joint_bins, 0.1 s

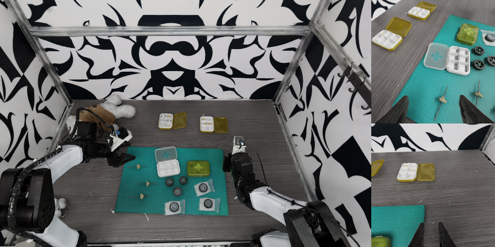R joints 18 74 21 24 18 11, 350 -249 112, 89 -5 -45, -6 -100 0, 16. L joints 0 94 55 -19 48 51, 360 171 119, 32 -75 -58, -91 -40 2, 65. Camera -109 -33 892, 62 -3 -79, -2 -100 2

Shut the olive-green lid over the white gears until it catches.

128 128 128 128 128 128 45 128 128 128 128 128 128 182
